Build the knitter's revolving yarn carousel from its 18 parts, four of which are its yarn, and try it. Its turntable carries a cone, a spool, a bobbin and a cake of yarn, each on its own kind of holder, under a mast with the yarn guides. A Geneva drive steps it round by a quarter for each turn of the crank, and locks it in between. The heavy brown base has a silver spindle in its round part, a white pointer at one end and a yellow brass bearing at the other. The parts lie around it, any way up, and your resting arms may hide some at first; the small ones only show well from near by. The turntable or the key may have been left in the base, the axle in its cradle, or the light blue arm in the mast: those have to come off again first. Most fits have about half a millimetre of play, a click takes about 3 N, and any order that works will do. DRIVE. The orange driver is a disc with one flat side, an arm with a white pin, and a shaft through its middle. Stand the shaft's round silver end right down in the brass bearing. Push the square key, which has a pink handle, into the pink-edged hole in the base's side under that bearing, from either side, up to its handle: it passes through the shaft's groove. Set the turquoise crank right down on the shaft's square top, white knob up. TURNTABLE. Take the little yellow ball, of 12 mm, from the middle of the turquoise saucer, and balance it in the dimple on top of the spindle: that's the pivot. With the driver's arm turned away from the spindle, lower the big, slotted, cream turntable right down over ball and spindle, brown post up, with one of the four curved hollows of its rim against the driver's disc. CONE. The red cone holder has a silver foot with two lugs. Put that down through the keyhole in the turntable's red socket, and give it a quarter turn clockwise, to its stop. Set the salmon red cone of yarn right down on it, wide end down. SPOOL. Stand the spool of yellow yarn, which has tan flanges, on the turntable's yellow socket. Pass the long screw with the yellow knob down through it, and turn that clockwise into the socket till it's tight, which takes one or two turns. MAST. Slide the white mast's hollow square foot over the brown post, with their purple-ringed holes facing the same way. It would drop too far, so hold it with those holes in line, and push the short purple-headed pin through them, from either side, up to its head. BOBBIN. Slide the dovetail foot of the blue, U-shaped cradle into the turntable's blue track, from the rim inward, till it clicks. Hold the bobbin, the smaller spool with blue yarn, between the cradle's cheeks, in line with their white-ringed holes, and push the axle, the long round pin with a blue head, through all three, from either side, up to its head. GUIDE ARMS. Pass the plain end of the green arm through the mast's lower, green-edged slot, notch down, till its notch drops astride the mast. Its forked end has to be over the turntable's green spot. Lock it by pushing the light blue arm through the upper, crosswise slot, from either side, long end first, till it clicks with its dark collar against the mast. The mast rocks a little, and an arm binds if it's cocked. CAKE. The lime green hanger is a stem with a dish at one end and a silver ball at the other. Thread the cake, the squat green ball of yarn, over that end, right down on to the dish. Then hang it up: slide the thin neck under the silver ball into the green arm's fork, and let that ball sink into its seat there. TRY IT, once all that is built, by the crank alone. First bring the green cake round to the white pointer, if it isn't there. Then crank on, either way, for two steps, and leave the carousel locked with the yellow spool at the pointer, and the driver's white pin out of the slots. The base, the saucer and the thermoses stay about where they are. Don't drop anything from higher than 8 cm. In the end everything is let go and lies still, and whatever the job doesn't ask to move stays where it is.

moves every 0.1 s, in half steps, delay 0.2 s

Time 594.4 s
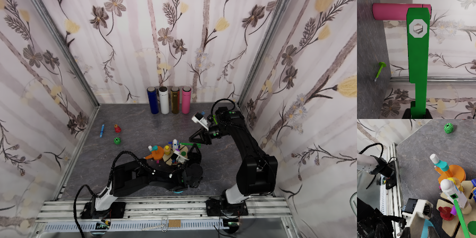C550 R511652346410544493518551584017 L522674348514503599501400503011

L500502506502492500490
L499506510504486500490
L501506512504486500490
L493496509504488498490
L485482507504492494490
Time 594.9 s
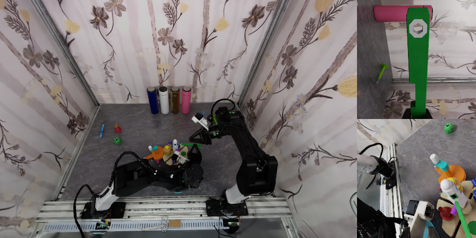C550 R511652346410544493518551584017 L523676348512503599503400503011

L482478504503494492490
L486482503502496494490
L488486503
L492480501500498494490
